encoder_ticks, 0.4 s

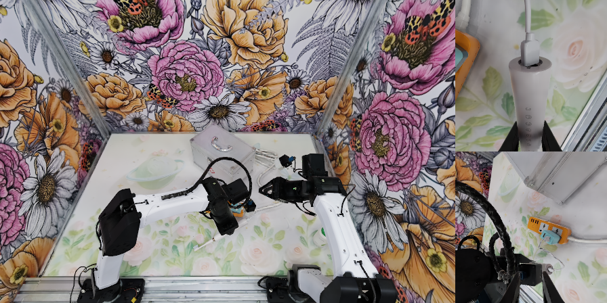R joints -4 66 59 -56 -46 7, 254 -198 221, 35 70 -62, 17 -70 -69, 24. L joints -61 117 94 -58 11 5, 179 -81 80, -10 -22 -97, -91 -38 18, 23. Camera -130 -69 868, 65 -1 -76, 0 -100 1
2008,2798,2715,1408,1523,2128,24,1355,3382,3121,1384,2174,2101,23

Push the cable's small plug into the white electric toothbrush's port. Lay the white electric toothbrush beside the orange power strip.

2113,2895,2790,1570,1657,2119,24,1309,3424,3129,1370,2001,2000,12
